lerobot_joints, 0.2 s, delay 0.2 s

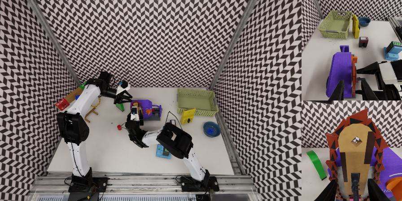R joints 57 124 67 47 55 10, 398 58 132, 99 3 -12, 2 -100 -1, 51. L joints -10 119 116 -67 58 66, 420 85 244, 2 -87 -49, -100 -3 1, 25. Camera -111 -40 878, 63 0 -78, -1 -100 0
{"right_j1.pos": 57.3, "right_j2.pos": 124.3, "right_j3.pos": 67.5, "right_j4.pos": 46.7, "right_j5.pos": 55.3, "right_j6.pos": 9.5, "right_grip.pos": 54, "left_j1.pos": -10.2, "left_j2.pos": 118.6, "left_j3.pos": 115.9, "left_j4.pos": -66.6, "left_j5.pos": 58.4, "left_j6.pos": 66.3, "left_grip.pos": 27}

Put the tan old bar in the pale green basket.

{"right_j1.pos": 56.6, "right_j2.pos": 125.1, "right_j3.pos": 67.7, "right_j4.pos": 46.5, "right_j5.pos": 54.8, "right_j6.pos": 9.6, "right_grip.pos": 55, "left_j1.pos": -10.2, "left_j2.pos": 118.6, "left_j3.pos": 115.9, "left_j4.pos": -66.6, "left_j5.pos": 58.4, "left_j6.pos": 66.3, "left_grip.pos": 26}
